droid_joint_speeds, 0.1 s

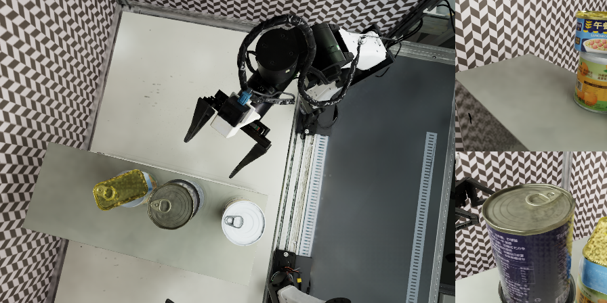R joints 34 87 128 -50 -27 -4, 269 -34 555, 47 87 -14, 88 -48 -1, 89. L joints 27 67 73 -4 70 -1, 334 299 448, 74 -68 0, -68 -74 1, 94. Camera 232 4 1038, 3 -9 -100, -98 -18 -1

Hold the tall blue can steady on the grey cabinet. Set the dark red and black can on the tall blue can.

[0.00, 0.00, 0.00, 0.00, 0.00, 0.00, 0.06, 0.02, 0.00, 0.01, -0.01, 0.01, 0.00, 0.00]
